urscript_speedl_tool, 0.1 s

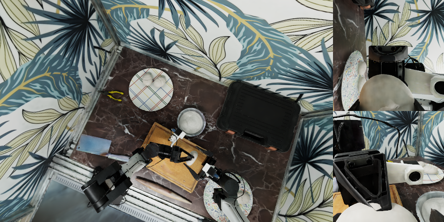R 118 757 -93, -79 0 61, 61 0 79, 88. L 109 758 -94, 98 0 -21, 0 -100 0, 53. Camera 909, 0 99 15, 100 0 0

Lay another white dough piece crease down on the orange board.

speedl(in_tool([-0.003, -0.001, -0.001, 0.00, 0.00, 0.00]), a=5) # right
rq_move(49) # right
speedl(in_tool([0.000, 0.000, 0.000, 0.00, 0.00, 0.00]), a=5) # left
rq_move(137) # left
